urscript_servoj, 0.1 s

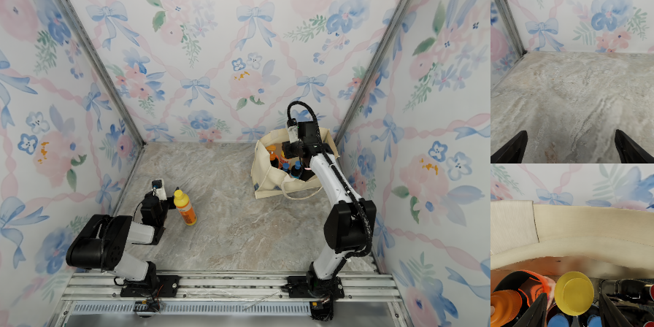R joints 8 99 92 -34 -3 -9, 489 -234 252, 74 15 -66, 26 -96 8, 49. L joints -2 88 13 59 -8 -1, 362 311 93, 95 10 -29, 10 -99 -2, 92. Camera -126 -41 889, 63 0 -78, 0 -100 1
servoj([0.1316, 1.7286, 1.6083, -0.5936, -0.0546, -0.1504]) # right
rq_move(120) # right
servoj([-0.0353, 1.5351, 0.2250, 1.0295, -0.1456, -0.0099]) # left
rq_move(0) # left

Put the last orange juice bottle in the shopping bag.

servoj([0.1961, 1.6286, 1.6217, -0.6694, 0.0045, -0.2000]) # right
rq_move(117) # right
